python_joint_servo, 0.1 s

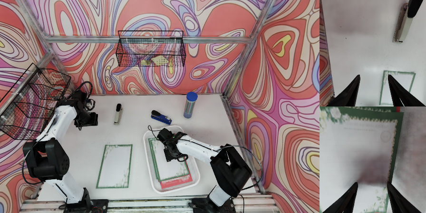R joints 41 95 58 -49 11 26, 241 -137 41, 19 -10 -98, 24 -96 14, 65. L joints 4 102 90 -63 -1 0, 386 338 143, 24 3 -97, 9 -100 -1, 61. Camera -99 -41 883, 64 -1 -77, -1 -100 0
right.servo_j([0.721, 1.657, 1.014, -0.863, 0.200, 0.458])
right.gripper.move(0.065)
left.servo_j([0.072, 1.786, 1.570, -1.106, -0.015, 0.005])
left.gripper.move(0.061)

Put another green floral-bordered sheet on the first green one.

right.servo_j([0.715, 1.684, 1.015, -0.844, 0.199, 0.462])
right.gripper.move(0.066)
left.gripper.move(0.060)
